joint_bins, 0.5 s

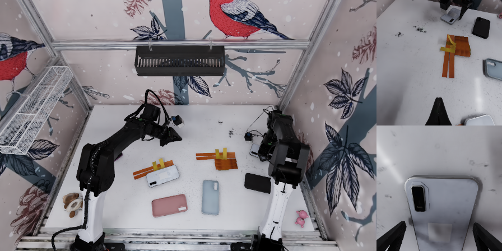R joints -15 134 111 -68 1 -80, 433 -420 18, -2 0 -100, 90 -43 -2, 92. L joints -20 127 104 -36 47 44, 446 1 120, 7 -80 -60, -98 -16 10, 0. Camera -103 -53 912, 62 1 -78, 0 -100 -1

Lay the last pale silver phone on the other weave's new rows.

128 128 128 128 128 128 255 128 128 128 128 128 128 0
